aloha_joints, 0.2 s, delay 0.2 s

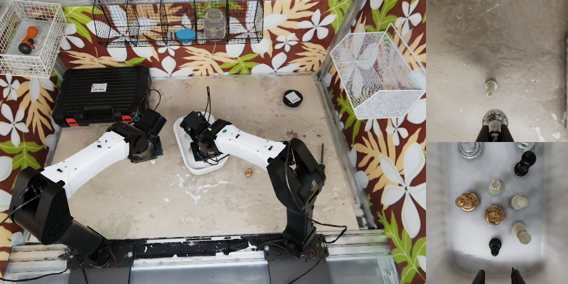R joints 44 107 79 -44 10 27, 316 -33 85, 33 9 -94, 27 -96 0, 24. L joints -32 92 67 -51 -14 -45, 308 160 110, 34 7 -94, 24 -97 1, 12. Camera -111 -48 899, 50 -1 -87, -4 -100 -1
[-0.561, 1.602, 1.174, -0.886, -0.248, -0.785, 0.13, 0.766, 1.874, 1.382, -0.771, 0.169, 0.464, 0.26]

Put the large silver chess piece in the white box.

[-0.797, 1.952, 1.704, -1.178, -0.305, -1.068, 0.00, 0.590, 1.426, 1.011, -0.831, 0.108, 0.288, 0.38]
